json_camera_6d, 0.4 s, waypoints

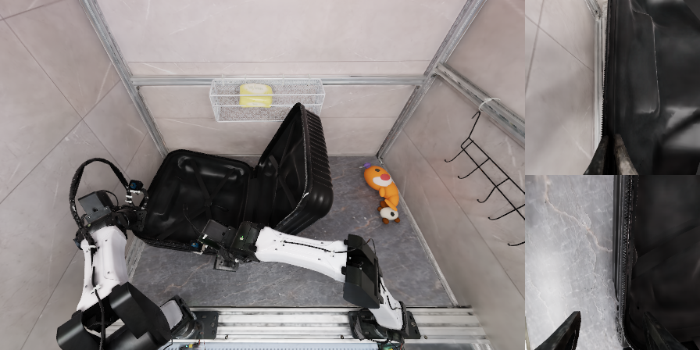R -127 259 672, -36 42 83, 9 -87 48, 59. L -423 128 695, -19 -3 98, 96 20 19, 7. Camera 802, 0 -64 -77
{"right": {"position": [-0.127, 0.259, 0.672], "rotation": [-0.928, -0.252, -0.275, 0.094, -0.873, 0.479], "gripper": 0.059}, "left": {"position": [-0.423, 0.128, 0.695], "rotation": [0.206, -0.978, 0.012, 0.959, 0.204, 0.194], "gripper": 0.007}}

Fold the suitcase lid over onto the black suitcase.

{"right": {"position": [-0.107, 0.188, 0.630], "rotation": [-0.845, -0.405, -0.349, 0.327, -0.908, 0.262], "gripper": 0.060}, "left": {"position": [-0.410, 0.121, 0.679], "rotation": [0.215, -0.976, 0.023, 0.955, 0.216, 0.203], "gripper": 0.000}}
